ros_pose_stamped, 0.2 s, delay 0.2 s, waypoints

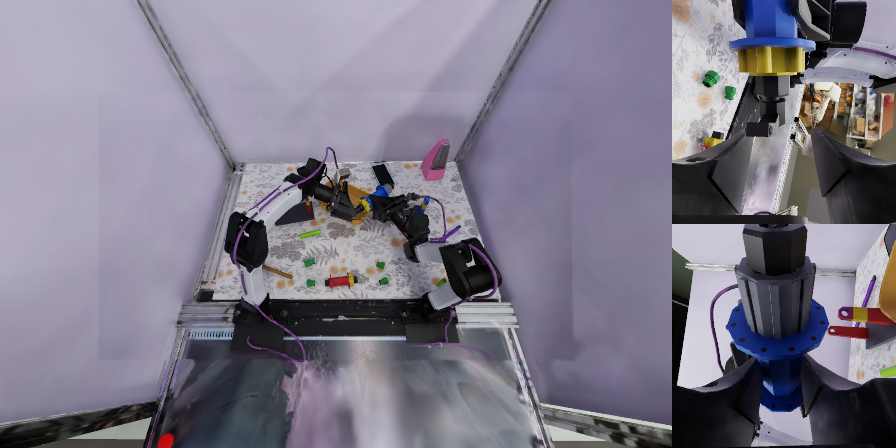R 351 -102 238, 80 58 16, 12 11 -99, 34. L 282 -27 243, -24 -92 -30, -29 -23 93, 58. Camera -174 11 958, 51 2 -86, 1 -100 -2
right_pose: {position: {x: 0.3511, y: -0.1025, z: 0.2380}, orientation: {x: -0.575, y: 0.298, z: -0.341, w: 0.681}}
right_gripper: {position: 0.0337}
left_pose: {position: {x: 0.2823, y: -0.0269, z: 0.2428}, orientation: {x: 0.783, y: -0.192, z: -0.011, w: 0.592}}
left_gripper: {position: 0.0578}

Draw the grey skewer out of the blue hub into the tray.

right_pose: {position: {x: 0.3511, y: -0.1025, z: 0.2381}, orientation: {x: -0.575, y: 0.293, z: -0.340, w: 0.684}}
right_gripper: {position: 0.0000}
left_pose: {position: {x: 0.3018, y: -0.0425, z: 0.2395}, orientation: {x: 0.787, y: -0.188, z: -0.003, w: 0.588}}
left_gripper: {position: 0.0574}
